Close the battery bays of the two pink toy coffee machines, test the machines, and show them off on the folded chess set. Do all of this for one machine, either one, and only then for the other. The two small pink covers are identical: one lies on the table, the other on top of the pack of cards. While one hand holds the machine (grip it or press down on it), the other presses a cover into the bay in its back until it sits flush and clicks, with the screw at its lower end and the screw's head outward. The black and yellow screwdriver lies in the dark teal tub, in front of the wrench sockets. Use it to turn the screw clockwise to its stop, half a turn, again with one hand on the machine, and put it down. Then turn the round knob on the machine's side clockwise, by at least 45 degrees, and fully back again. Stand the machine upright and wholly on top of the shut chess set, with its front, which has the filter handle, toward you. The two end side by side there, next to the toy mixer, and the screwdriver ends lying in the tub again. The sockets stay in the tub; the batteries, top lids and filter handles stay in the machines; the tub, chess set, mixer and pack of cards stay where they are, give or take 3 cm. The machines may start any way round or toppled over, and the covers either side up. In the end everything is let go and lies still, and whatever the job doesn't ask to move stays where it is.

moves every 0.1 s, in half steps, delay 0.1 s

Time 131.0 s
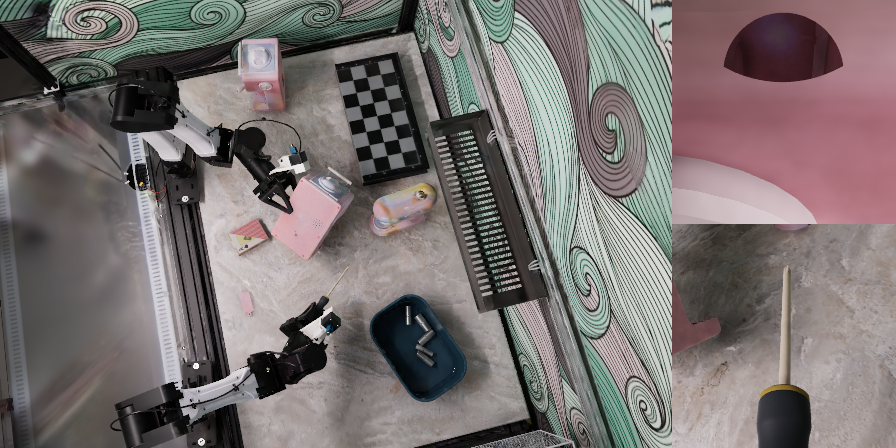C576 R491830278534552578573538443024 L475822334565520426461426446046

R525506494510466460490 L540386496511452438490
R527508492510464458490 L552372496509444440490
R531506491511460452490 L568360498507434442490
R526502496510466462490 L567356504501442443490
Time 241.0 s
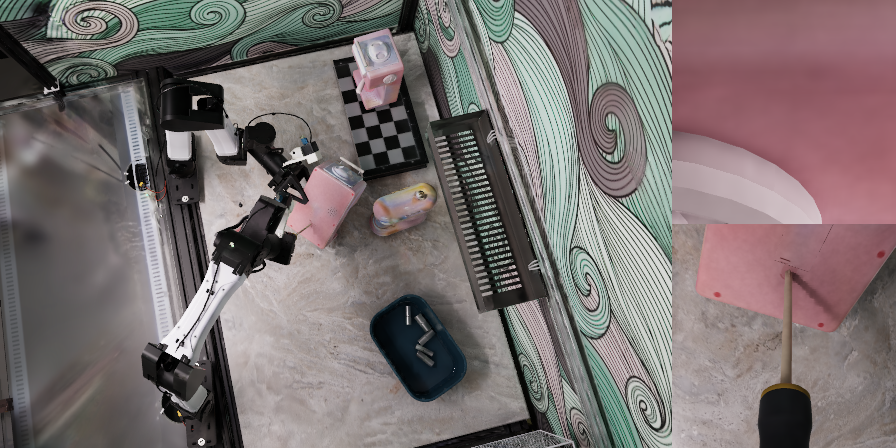C576 R473807313527593524591483463024 L484827343569513429462423449046

R495504505523542531490 L487506494
R495502505523542531490 L487506494
R495504505523542533490 L487508494502506502490
R495502505523542533490 L487508494502506502490
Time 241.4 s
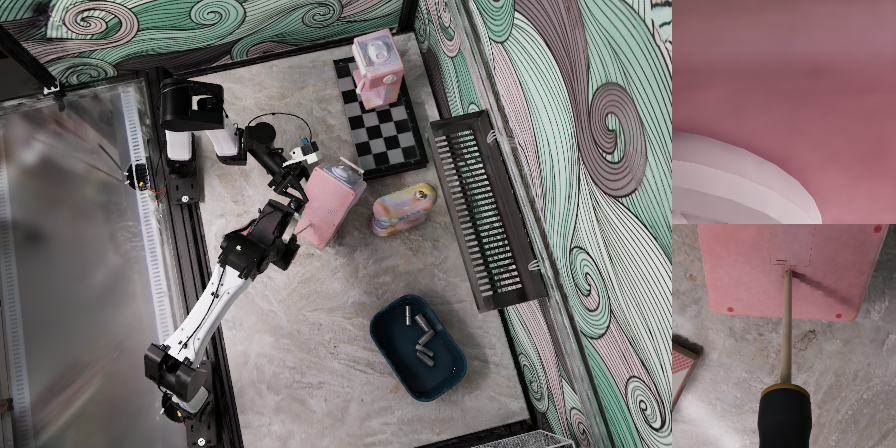C576 R472807313520594528584499445024 L484827343569513429462423449046

R495502505523542531490 L487508494502506502490
R495504505523542531490 L487508494502506502490
R494504503523544529490 L487506494
R494504503523544531490 L487506494
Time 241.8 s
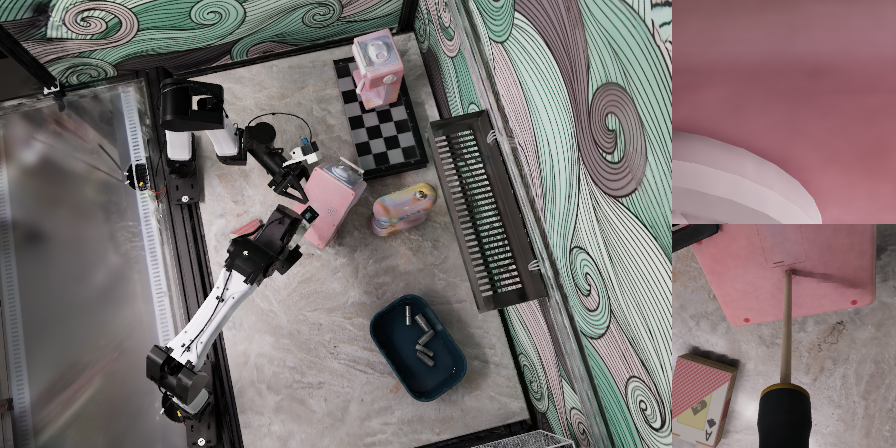C576 R472806313512593535566519427024 L484827343569513429462423449046

R495504505523542529490 L487506494
R495504505523542531490 L487506494
R495504505523542529490 L487506494
R495504505523542529490 L487506494
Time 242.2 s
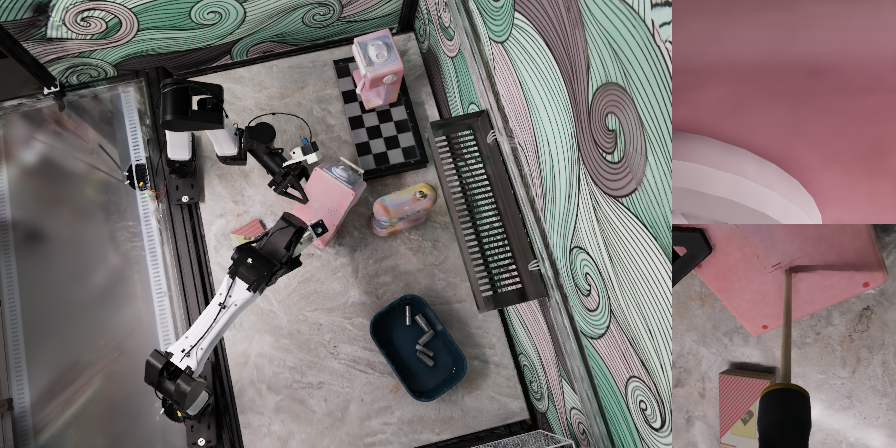C576 R472806313508590542547534418024 L484827343569513429462423449046

R495504505523542529490 L487506494
R495502505523542529490 L487506494
R497502505523542531490 L487506494
R497502505523542531490 L487506494
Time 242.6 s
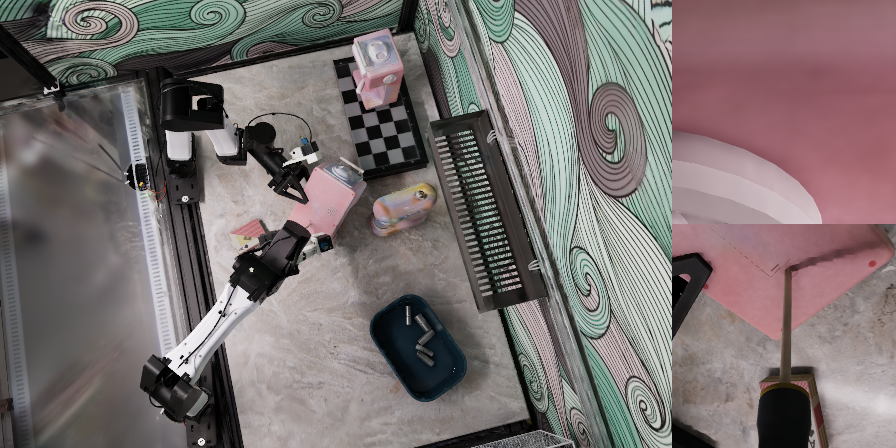C576 R472806313506586550522548415024 L484827343569513429462423449046

R497502505523544529490 L487506494
R495502505523544529490 L487506494
R498504502515530520490 L487506494
R500504502510518511490 L487506494
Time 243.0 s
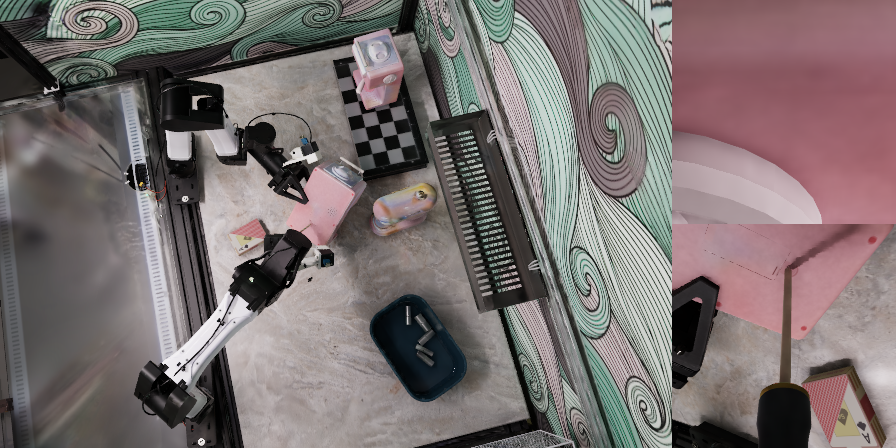C576 R472806314506581559493559420024 L484827343569513429462423449046

R498504500505508505490 L487506494
R498504500 L487506494
R498506498 L487506494
R500506498 L487506494
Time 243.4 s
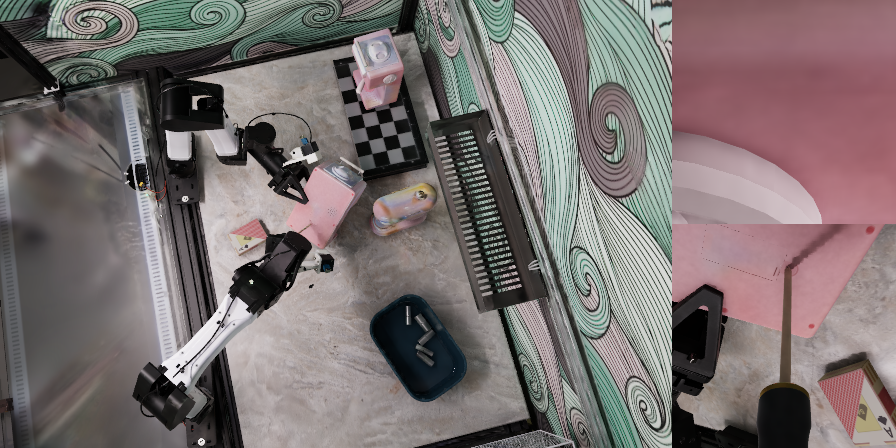C576 R472806314506580560487560421024 L484827343569513429462423449046

R498506498 L487506494
R500506498 L487506494502506500490
R500506498502502500490 L487506494
R500506498504506501490 L487506494
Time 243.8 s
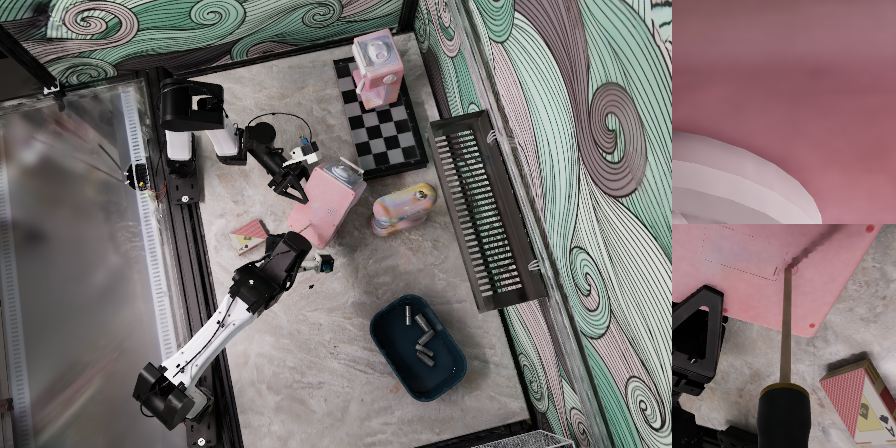C576 R472806314506580560486560421024 L484827343569513429462423449046

R500506498507510505490 L487508494502506502490
R500504498509512505490 L487508494502506502490
R500504498509514507490 L487508494502506502490
R500504500507514507490 L487508494
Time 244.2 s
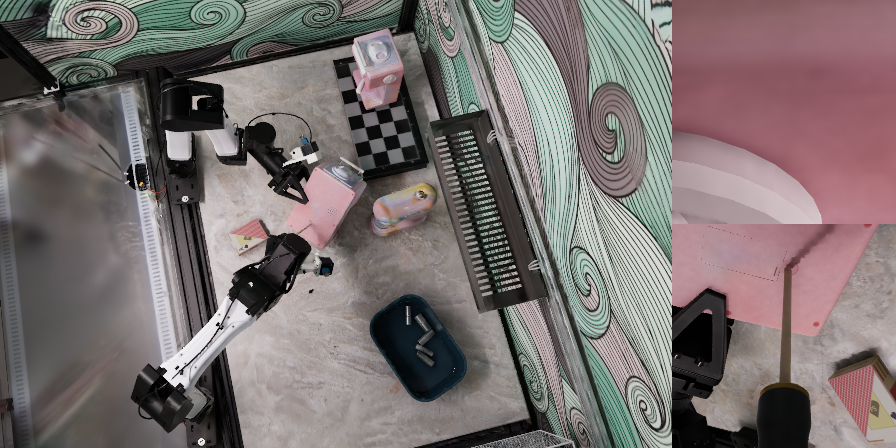C576 R472806314506578562479562425024 L484827343569513429462423449046

R500504500507514507490 L487506494
R500504498507514507490 L487506494
R500504498509514507490 L487506494
R500504498509516507490 L487506494
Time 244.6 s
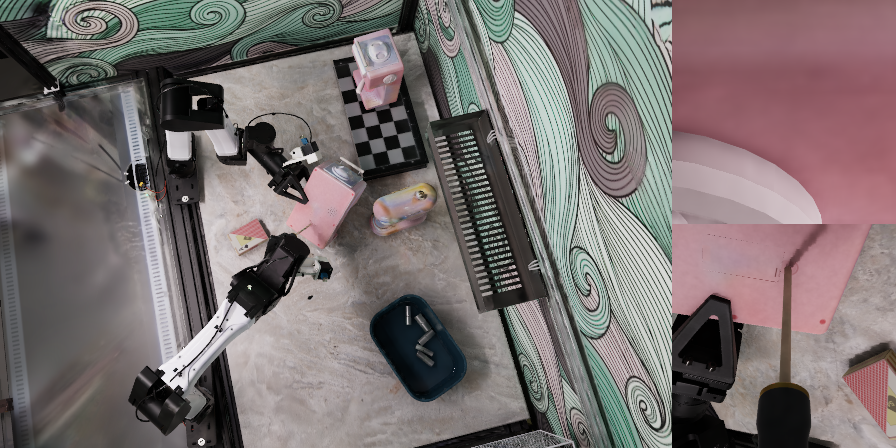C576 R472806314507576564471563428024 L484827343569513429462423449046

R500504498509516509490 L487506494
R500504498507516509490 L487506494
R500504500507516509490 L487506494
R500504498507516509490 L487506494
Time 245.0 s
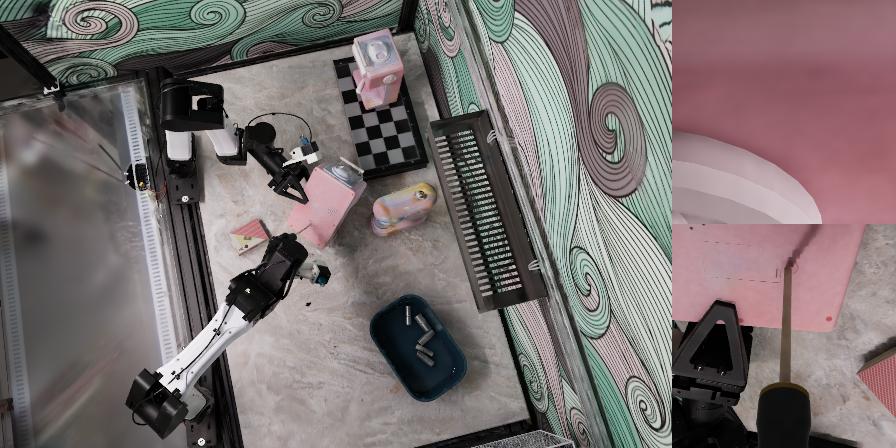C576 R472806314509574567463564433024 L484827343569513429462423449046

R500500500500500500490 L487506494
R500500500500500500490 L487506494
L487506494
L487506494
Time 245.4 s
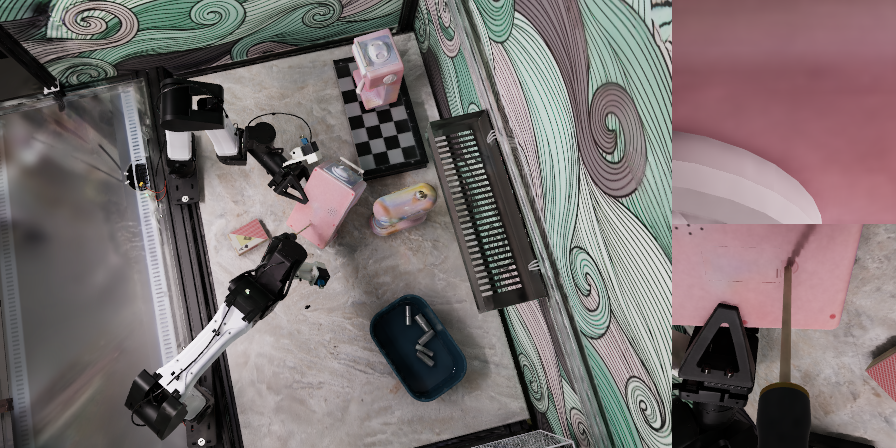C576 R472806314509573567459564436024 L484827343569513429462423449046

L487506494
R500500498497492492490 L487506494
R500502498492484489490 L487506494
R500502498490478485490 L487506494
R500502498489474481490 L487506494
R498502498492480485490 L487506494
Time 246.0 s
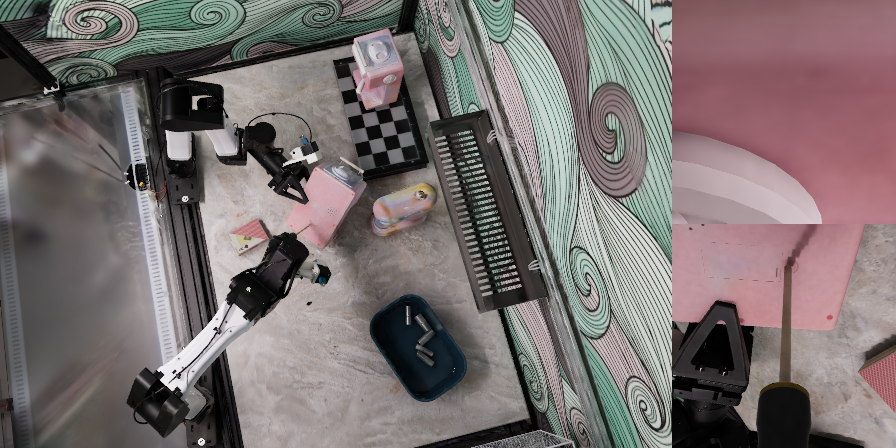C576 R472806314507575565465563431024 L484827343569513429462423449046

R500502498494486489490 L487506494
R497496494497490492490 L487506494
R495492491497492492490 L487506494
R492486489497494494490 L487506494
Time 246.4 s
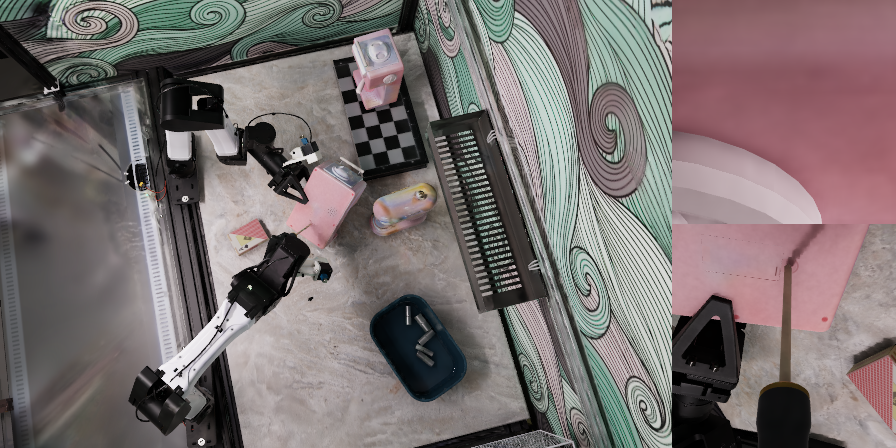C576 R472806314507576564470563428024 L484827343569513429462423449046

R490480485499496494490 L487506494
R484468476499496496490 L487506494
R477456469 L487506494
R477458469 L487506494
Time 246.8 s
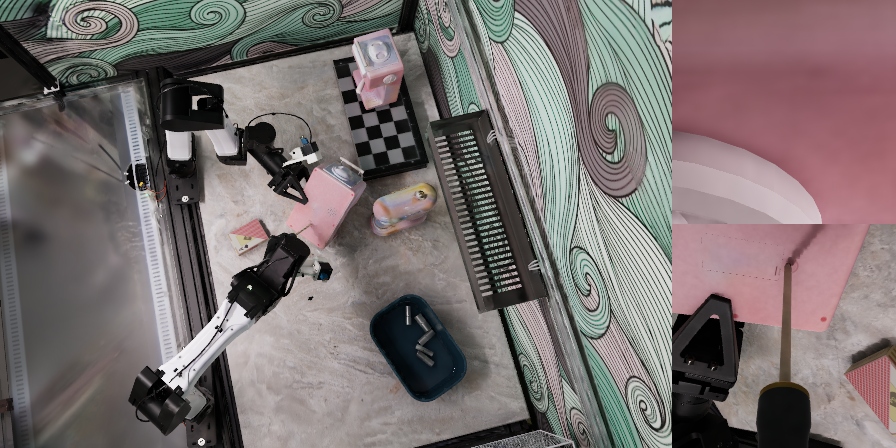C576 R472805314506577564471563428024 L484827343569513428461423449046

R478460473 L489508496
R487464484503496493490 L489506496
R493464491505496491490 L489508496
R495462493506496489490 L489508496
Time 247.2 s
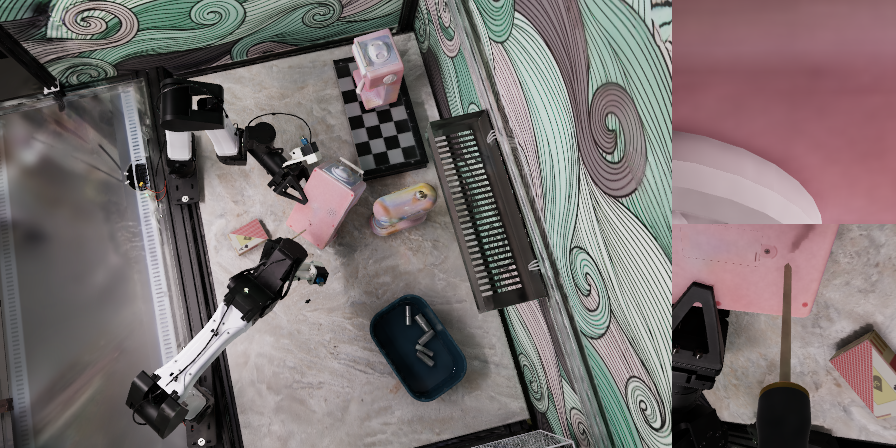C576 R469805311504579562469560426024 L484827343569513428461423449046

R497462494506496489490 L489506496
R499464496506498489490 L489508496
R502474498505498493490 L489508496
R502490498 L489506496
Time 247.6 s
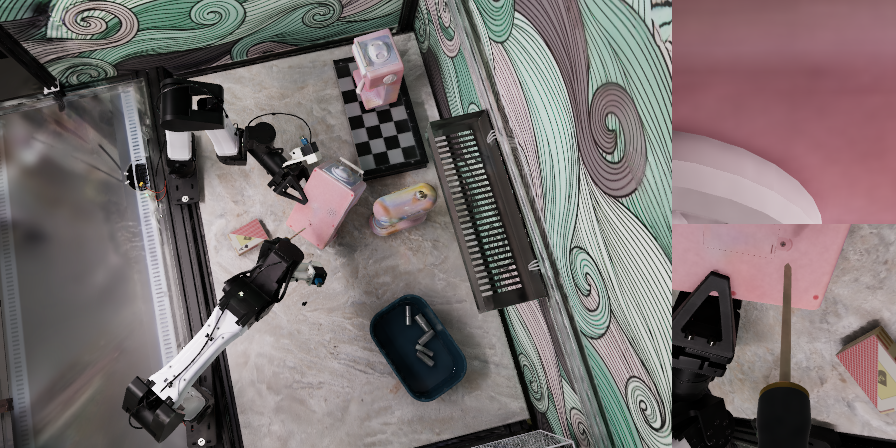C576 R469801310506577564472563427024 L484827343569513428461423449046

L489508496
R500506500 L489506496
R500506500 L489508496
R500506500 L489508496
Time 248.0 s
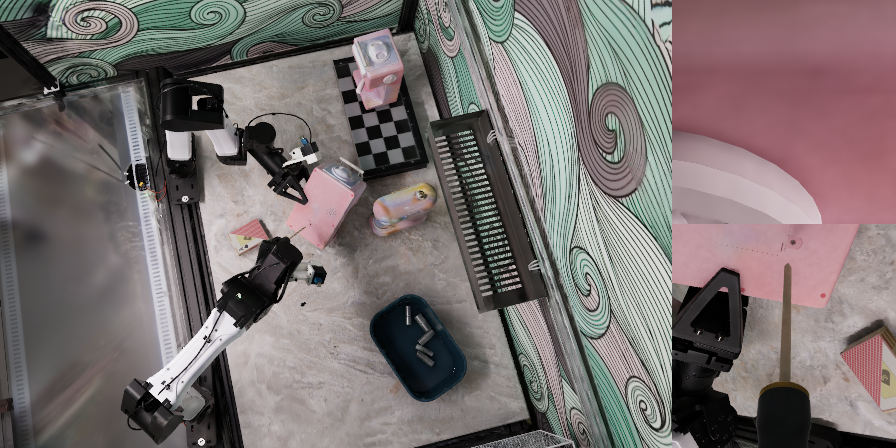C576 R469800310506576565473564428024 L484827343569513428461423449046

R500504500 L489506496
R500504500 L489508496
R502504500 L489508496
R502504500 L489508496
R500504500 L489508496
R500504500 L489508496
R500504500 L489508496
R500504500 L489508496
R500504500 L489508496
R500504500 L489508496
R500504500 L489508496
R500504500 L489508496
R505506477496494486490 L489508496
R509508452494486473490 L489508496
R512508433494480460490 L489508496
R519494426498476450490 L489508496
R524496432499474443490 L489508496
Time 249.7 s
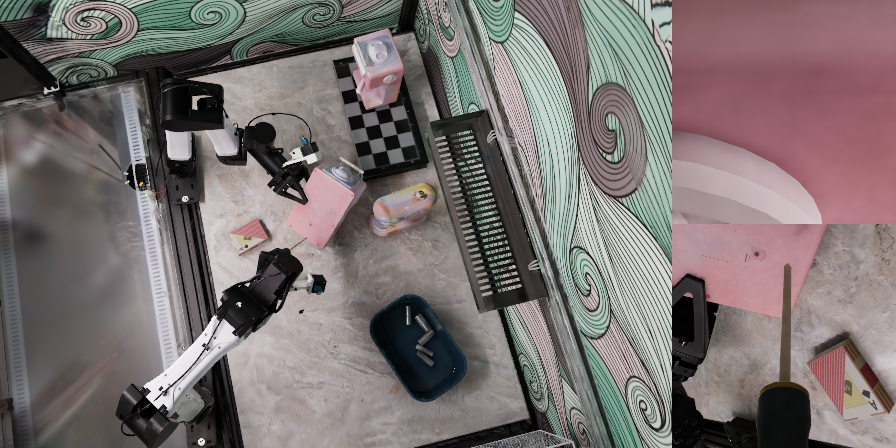C576 R469804303509578562483562424024 L484827343569513428461423449046

R526506435499472441490 L489508496
R531520439497472442490 L489508496
R535526440497472442490 L489508496
R538526446499472441490 L491478495501504496490
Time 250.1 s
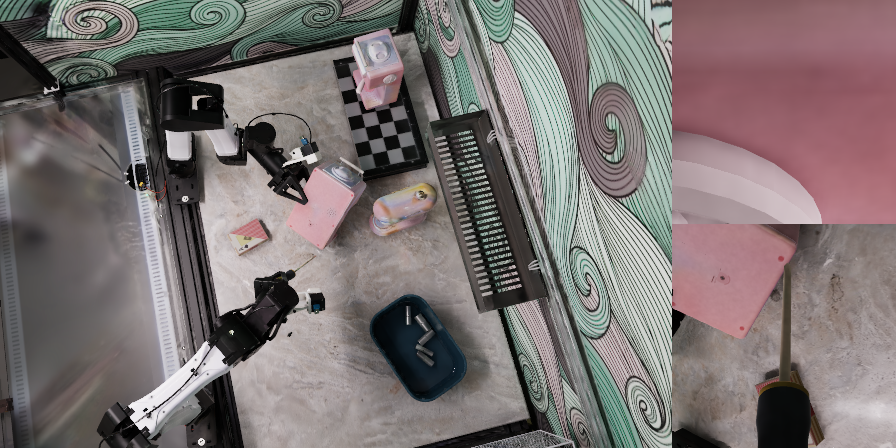C576 R471808291520576562505562422024 L484827343569513428461423449046

R537522450501472443490 L493446495502506488490
R532508469503476451490 L493440495502506486490
R530506471503476451490 L497414496502506475490
R530508471505474451490 L506386497504504461490
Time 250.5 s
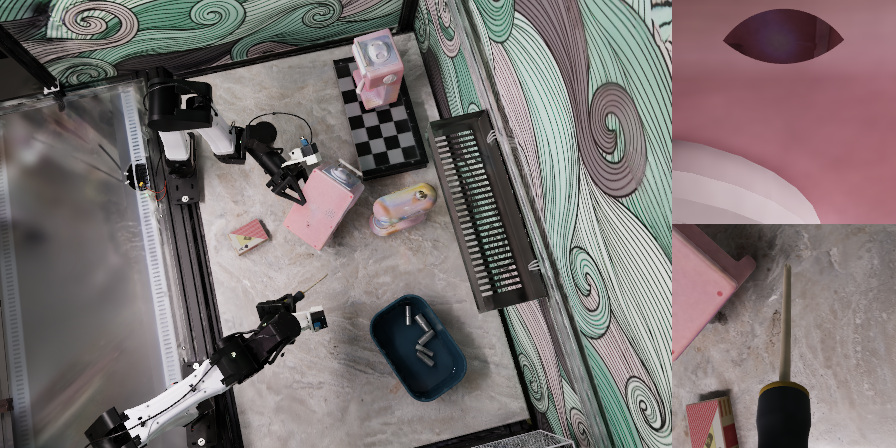C576 R476816280531572562527555421024 L482826342566518427466421450046

R524508474504476457490 L510380498504502457490
R528510469503474455490 L506370487511492442490
R531512467504470449490 L503366477518482431490
R532522457503470443490 L499374464525470425490
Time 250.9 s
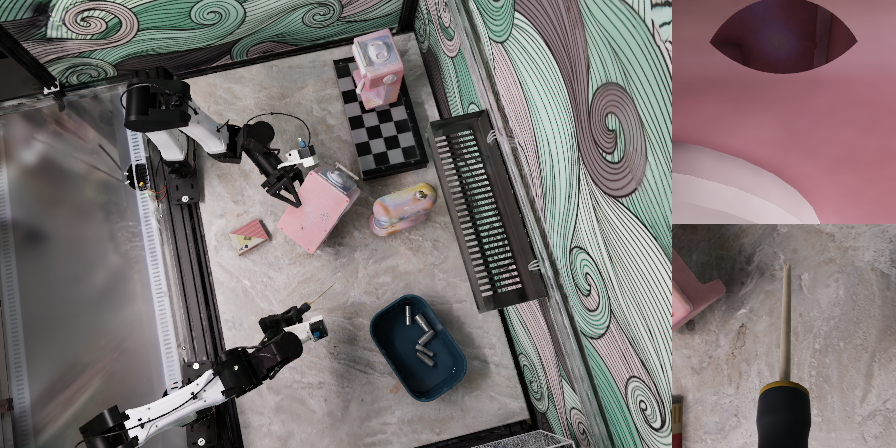C576 R480823272538568563542549423024 L478822337564519426464422449046

R534526456503468439490 L501384465527456425490
R535520466502464435490 L525390468526444433490
R542516469502462433490 L549384476525434439490
R543518475502462433490 L574372483520426446490
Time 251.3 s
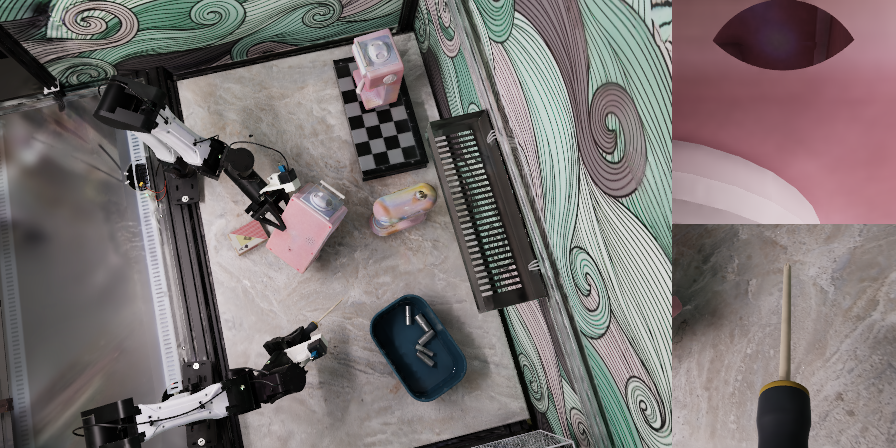C576 R484832262545560566558537427024 L471823322569527433458439433046

R531500491504468445490 L582358508508434446490
R519480507504474457490 L579354528494446448490
R515462516505482467490 L567366544485458452490
R520486501505480465490 L567366514489454455490
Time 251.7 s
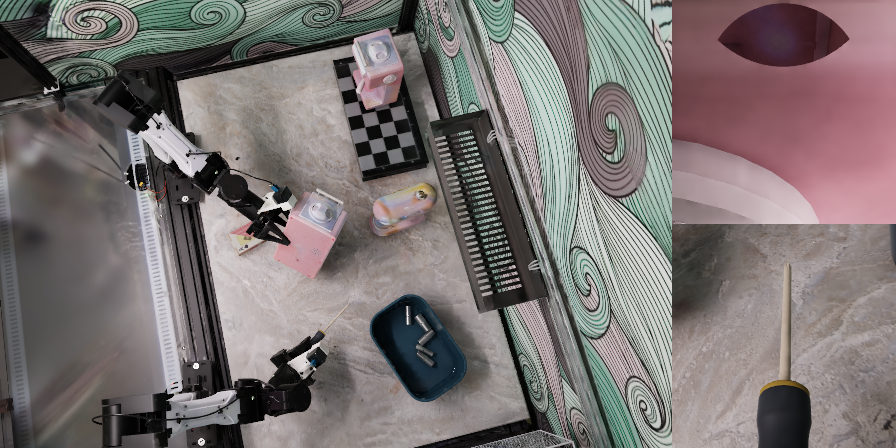C576 R487835259549552570570525433024 L475823320580532449467452419046

R516496498504484473490 L561360501485464454490
R508500499503488481490 L556352497481470452490
R501484508504488483490 L550354512474476451490
R502480510504490485490 L550362521475474453490
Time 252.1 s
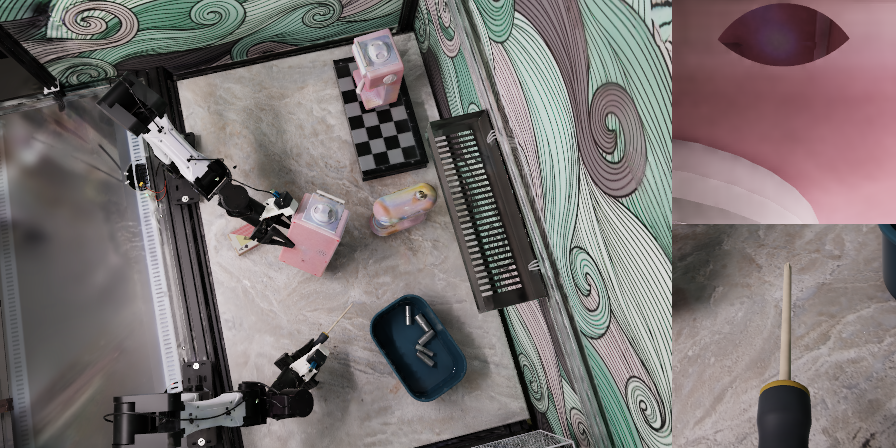C576 R489837257550549571573520435024 L477823318583534455471457414046

R499484508505492491490 L547360517473478454490
R497488509505492493490 L545358513473480454490
R509508495503488481490 L551360488481472454490
R521532481501484469490 L553370464492464459490
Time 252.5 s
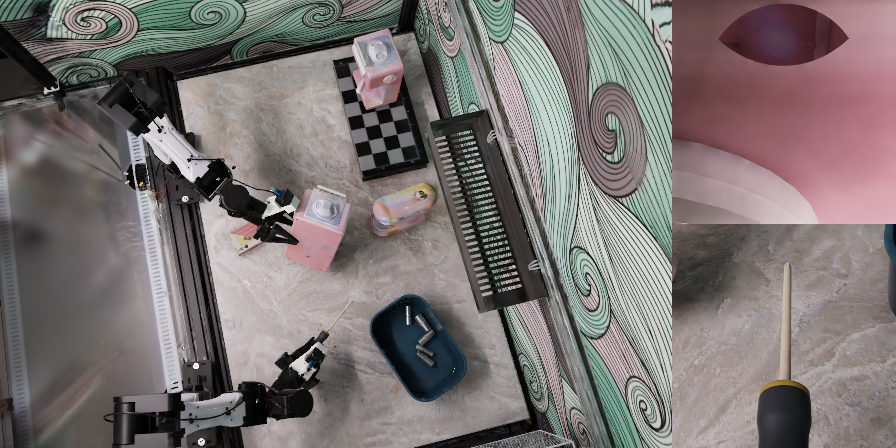C576 R490835258550545574577516439024 L481819320588530462476460412046

R526554472499484466490 L552394443505460465490
R527552476498484462490 L543436437515458478490
R523532490498486462490 L539478448522454485490
R520522497499490468490 L536498456526450488490
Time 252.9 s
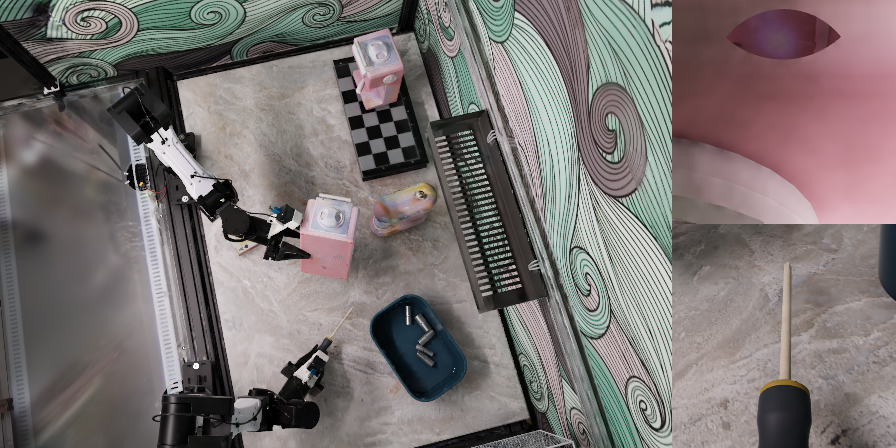C576 R492847254550541577581509443024 L488808306595522478485471406046

R512518502500492476490 L533506454524450486490
R510522500500496484490 L529508451524450484490
R508518499500498490490 L519498469514460486490
R506508497501500494490 L512506484508466487490
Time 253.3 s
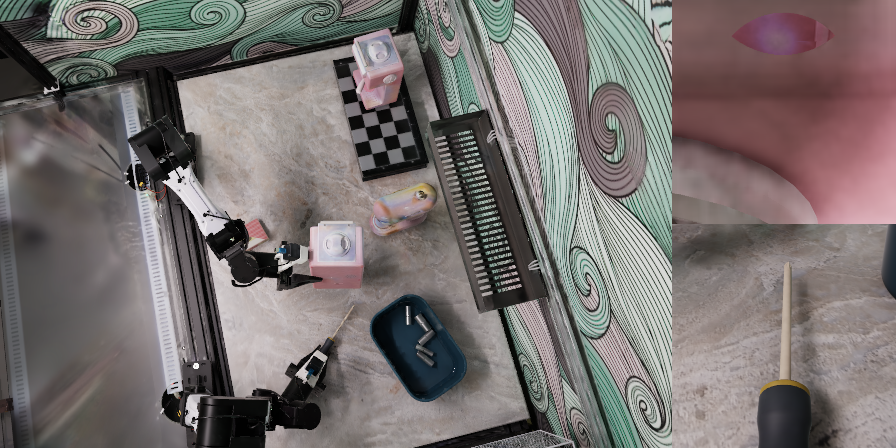C576 R493852254550537578584502446024 L493814294598522499502489401046

R506500497 L508514497504470487490
R504500497 L509524503500476488490
R500504498 L505530505498484490490
R499508496 L499528508492488489490
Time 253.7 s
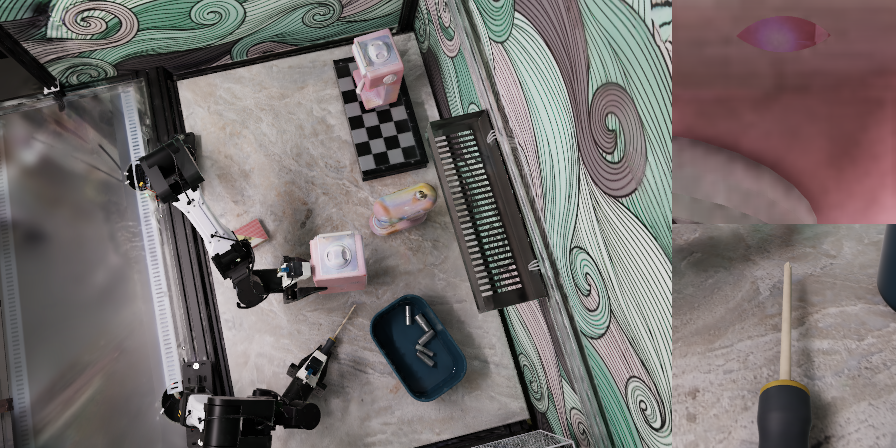C576 R494851254551535579584499446024 L494819293598521508510495401046

R498508498 L499520506488490488490
R498506498 L499524506488492488490
L497530507488492490490
L493536509493494493490
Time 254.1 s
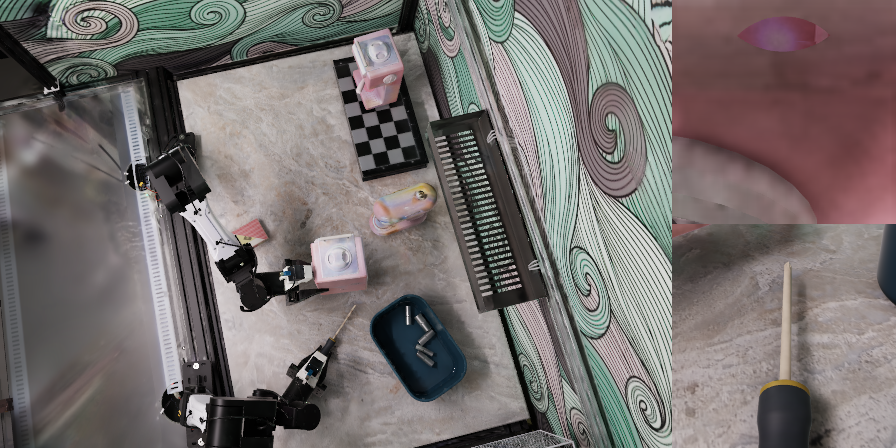C576 R494851254551535579584500446024 L495824292598519510511495401046

L490538514497496496490
L488534516500496498490
L488530514500496500490
L490526512500496500490
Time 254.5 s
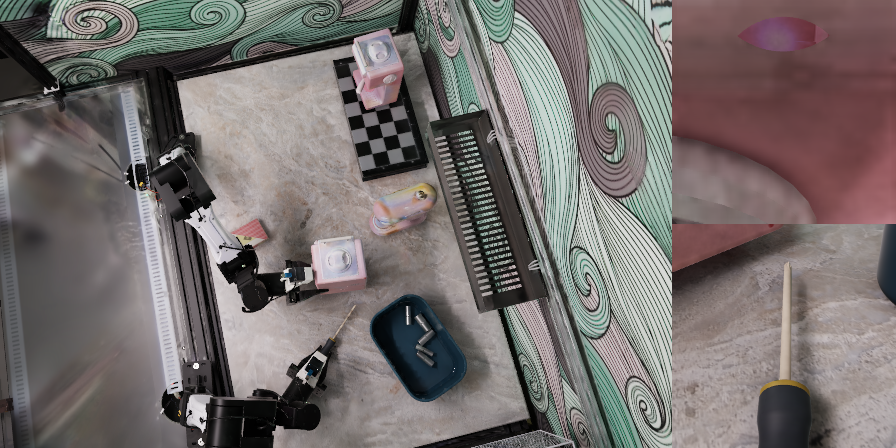C576 R494851254551535579584500446024 L495829293597521511511498401046

L490526512500498500490
L490530512500498500490
L488532512502498502490
L488534512
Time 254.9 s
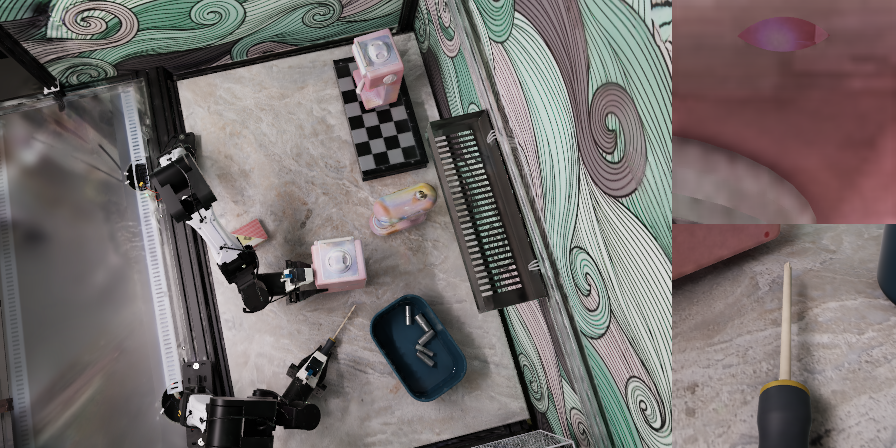C576 R494851254551535579584500446024 L495831294597522511511501401046

L489528510500498502490
L489524510
L491518507
L491518507
